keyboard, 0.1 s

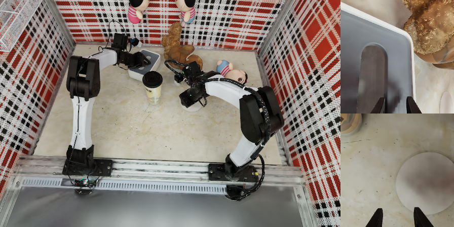R 94 772 507, -21 94 26, 79 1 61, 38. L -108 786 754, 72 60 34, 69 -65 -31, 23. Camera 852, 2 87 49, 100 -2 0

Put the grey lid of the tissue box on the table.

L> w1 x7
